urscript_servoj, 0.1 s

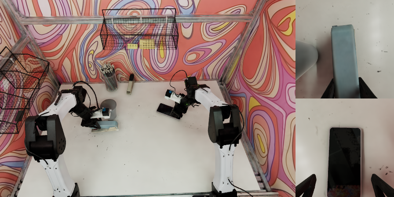R joints 7 128 102 -48 -26 -55, 478 -172 49, 20 46 -87, 91 -42 -1, 92. L joints 2 114 89 -67 25 93, 366 248 74, -2 -42 -91, -100 1 2, 36. Camera -103 -13 864, 63 0 -78, -1 -100 -1
servoj([0.1279, 2.2272, 1.7731, -0.8402, -0.4473, -0.9596]) # right
rq_move(2) # right
servoj([0.0347, 1.9828, 1.5456, -1.1739, 0.4306, 1.6272]) # left
rq_move(156) # left

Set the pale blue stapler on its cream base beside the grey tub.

rq_move(0) # right
servoj([0.0164, 1.9866, 1.5144, -1.1297, 0.4312, 1.6066]) # left
rq_move(255) # left
